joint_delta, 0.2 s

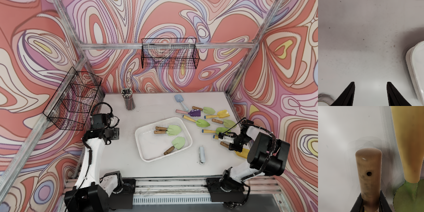R joints -29 90 47 -48 -4 -89, 212 -410 23, 1 7 -100, 86 -51 -3, 22. L joints 11 61 51 -52 4 8, 257 340 163, 48 2 -88, 4 -100 0, 50. Camera -122 64 892, 63 0 -78, -1 -100 -1

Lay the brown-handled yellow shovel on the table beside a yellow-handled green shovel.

R496496503504488496478 L500500500500500500499
